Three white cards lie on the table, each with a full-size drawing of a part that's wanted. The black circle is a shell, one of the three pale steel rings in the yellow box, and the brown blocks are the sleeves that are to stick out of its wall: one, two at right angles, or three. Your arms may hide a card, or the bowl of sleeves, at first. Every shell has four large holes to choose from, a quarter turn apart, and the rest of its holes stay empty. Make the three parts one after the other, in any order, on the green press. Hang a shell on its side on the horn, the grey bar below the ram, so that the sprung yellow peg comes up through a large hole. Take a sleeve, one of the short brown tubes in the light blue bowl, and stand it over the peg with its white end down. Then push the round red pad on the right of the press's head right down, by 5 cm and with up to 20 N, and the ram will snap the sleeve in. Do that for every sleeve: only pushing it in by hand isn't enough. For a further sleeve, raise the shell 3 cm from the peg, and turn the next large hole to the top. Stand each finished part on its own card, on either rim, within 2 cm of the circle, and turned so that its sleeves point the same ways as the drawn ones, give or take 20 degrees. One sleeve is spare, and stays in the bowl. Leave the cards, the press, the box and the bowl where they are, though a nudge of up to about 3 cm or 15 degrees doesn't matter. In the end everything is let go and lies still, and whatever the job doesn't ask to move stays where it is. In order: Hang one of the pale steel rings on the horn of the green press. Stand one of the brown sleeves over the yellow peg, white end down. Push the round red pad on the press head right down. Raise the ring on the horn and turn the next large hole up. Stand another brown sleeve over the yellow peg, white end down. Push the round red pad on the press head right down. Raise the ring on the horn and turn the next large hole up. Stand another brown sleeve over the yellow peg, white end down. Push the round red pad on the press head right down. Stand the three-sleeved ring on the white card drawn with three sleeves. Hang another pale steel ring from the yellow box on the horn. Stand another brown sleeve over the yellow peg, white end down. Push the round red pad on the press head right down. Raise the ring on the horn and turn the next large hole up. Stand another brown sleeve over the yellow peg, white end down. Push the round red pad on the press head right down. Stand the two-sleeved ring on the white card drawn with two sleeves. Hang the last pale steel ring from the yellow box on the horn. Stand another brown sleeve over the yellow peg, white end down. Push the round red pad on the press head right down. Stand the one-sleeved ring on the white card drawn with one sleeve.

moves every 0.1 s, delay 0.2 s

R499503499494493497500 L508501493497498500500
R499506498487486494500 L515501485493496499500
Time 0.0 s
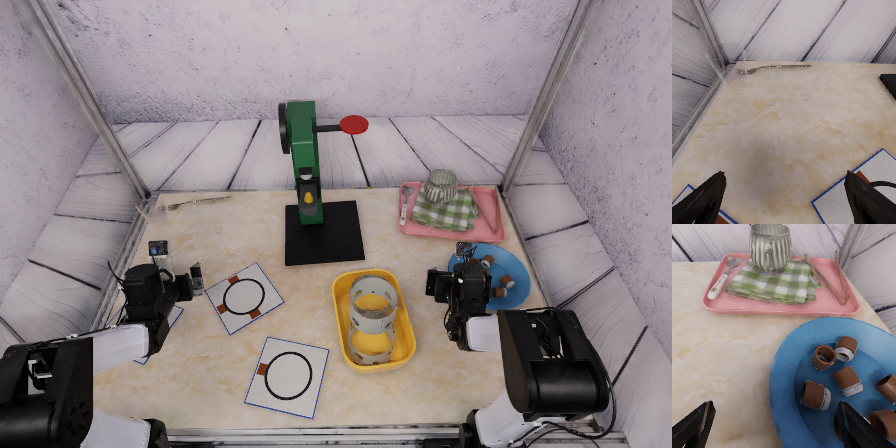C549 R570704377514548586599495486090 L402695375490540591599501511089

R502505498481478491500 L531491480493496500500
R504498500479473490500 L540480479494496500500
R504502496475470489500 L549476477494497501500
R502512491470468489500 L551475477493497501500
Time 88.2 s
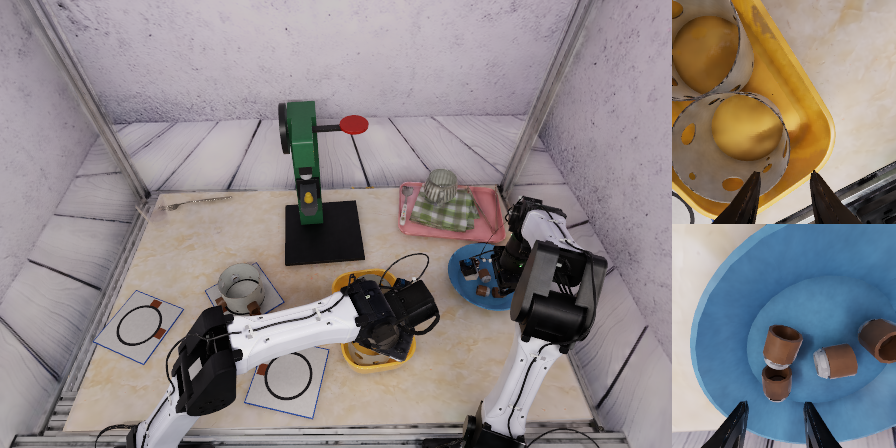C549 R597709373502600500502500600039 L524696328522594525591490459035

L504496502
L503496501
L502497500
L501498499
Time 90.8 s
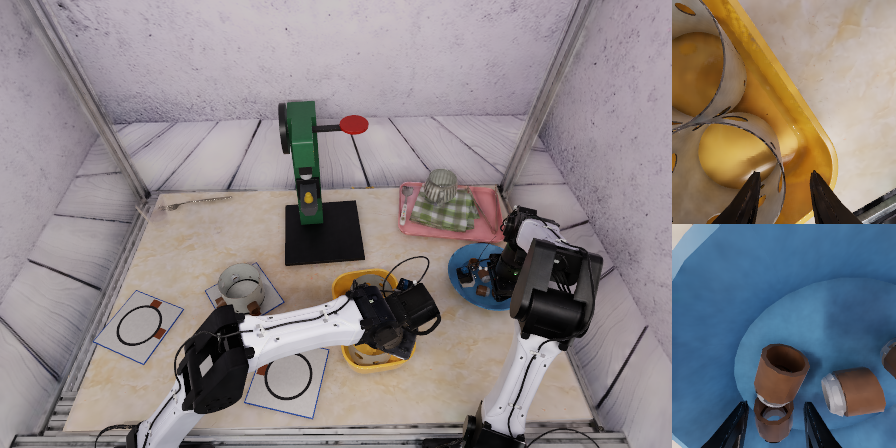C549 R597717374503600501502499600039 L528702332525592529590489458035

R499509497 L500515501
R499508497 L500515501
R499505498 L500513501
R500502499 L500509501
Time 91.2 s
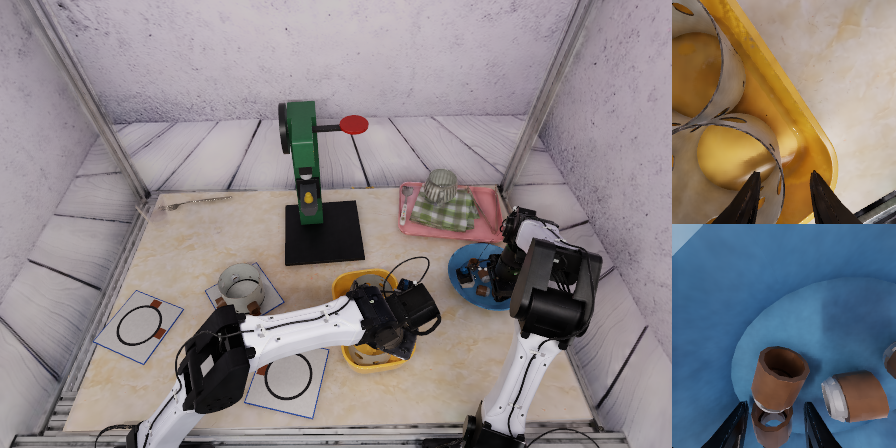C549 R597718374503600501502499600039 L528702332525592529590489458035

L500503500
hold
L501498500
L501498500
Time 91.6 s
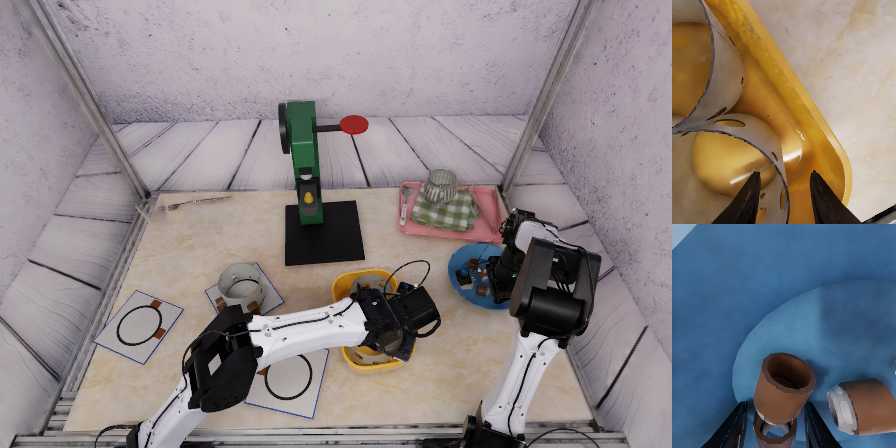C549 R597719373502600500502500600039 L528706332523593528590490458035

L501498500
hold
L500498500
L500498500
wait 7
L500499500500500499465
L500499500500500499465
L500499500500500500486
hold
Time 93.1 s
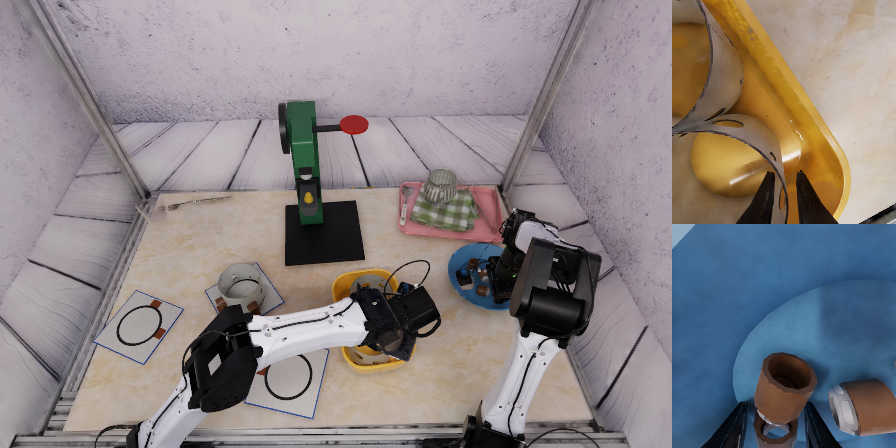C549 R597719373502600500502500600039 L528706332523593528590490458010

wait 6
L499472500501500498496
L497444500503500496496
L495432499502499497496
L492427498502499499496
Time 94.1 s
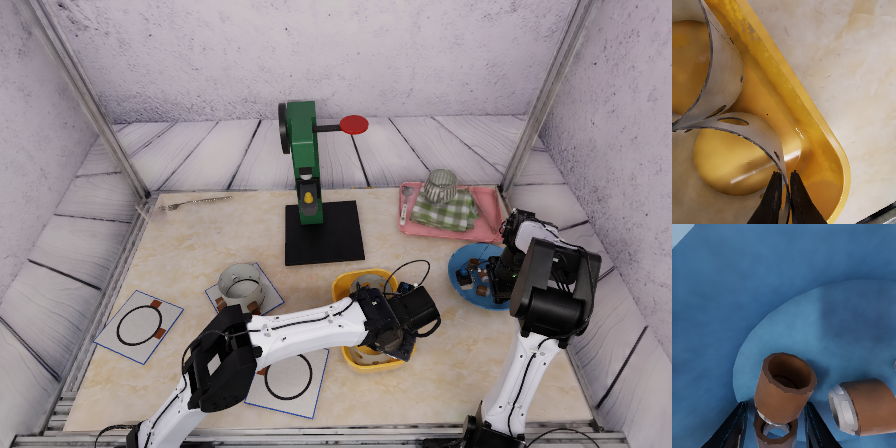C549 R597719373502600500502500600039 L528705332523593528590490458005

L494432501503501499496
L495444503504502501496
L489437507517510498496
L484429511529517494496
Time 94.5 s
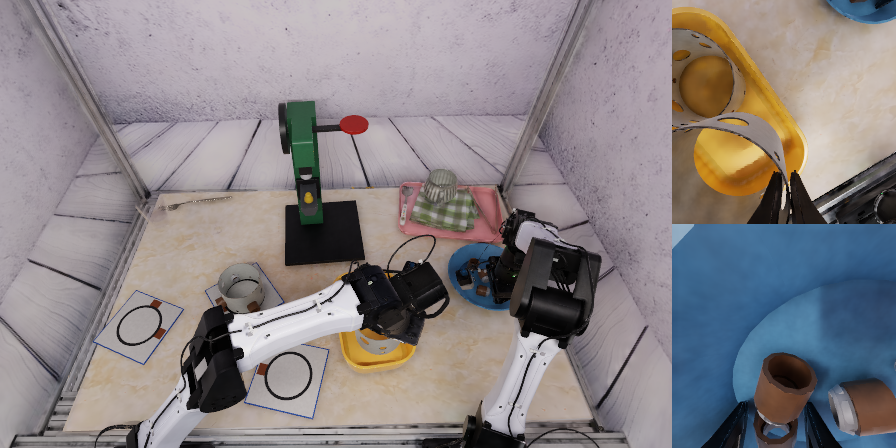C549 R597719373502600500502500600039 L530684332529591530589485458005

L471441512534520497496
L471435516538520493496
L474439523543518493496
L474449528545516495496
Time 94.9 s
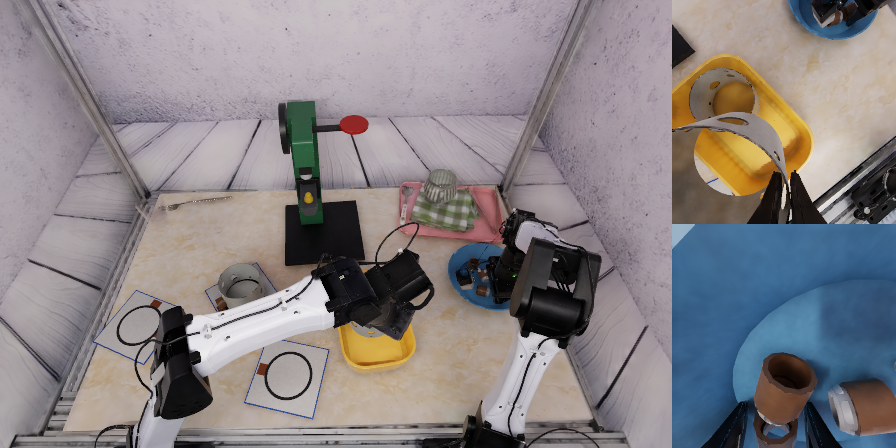C549 R597719373502600500502500600039 L523672333536584539581493441005

L473460530548514500496
L472463532550513502496
L472463533552510504496
L473461534552507505496
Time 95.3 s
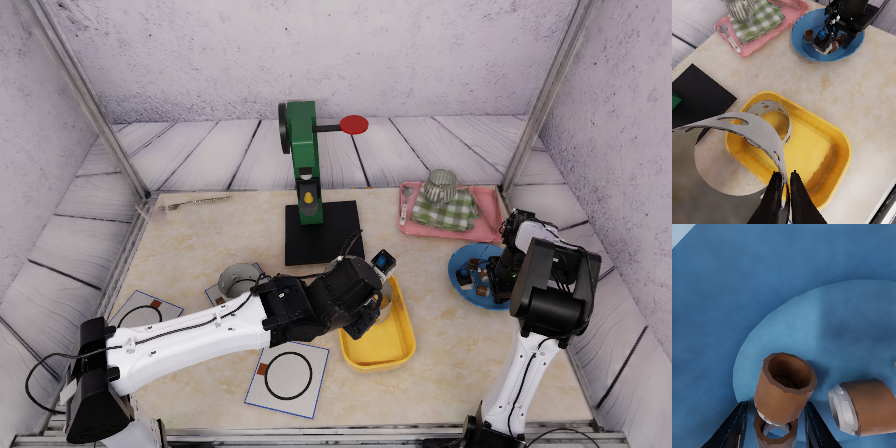C549 R597719373502600500502500600039 L510667337546567558567516428005

L476461535551503506496
L477462535549500506496
L480473536545498508496
L482482536541497509496
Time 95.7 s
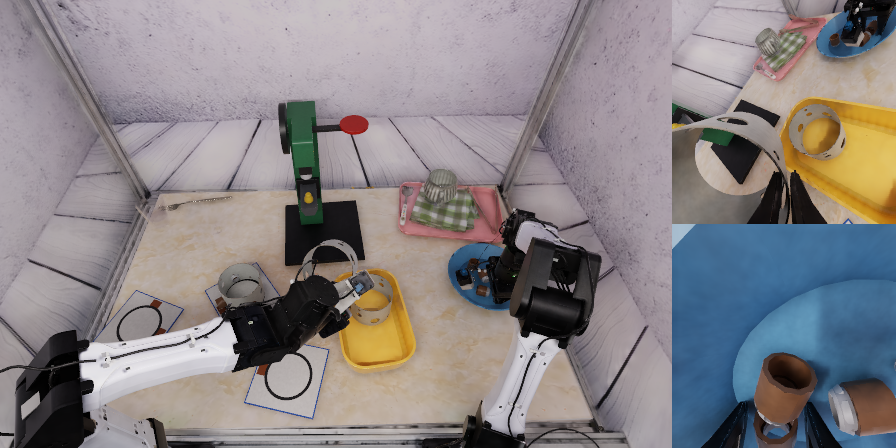C549 R597719373502600500502500600039 L499671346548546575554552434005

L483483536539495509496
L484486536537494509496
L484487537535494509496
L485485538535494508496
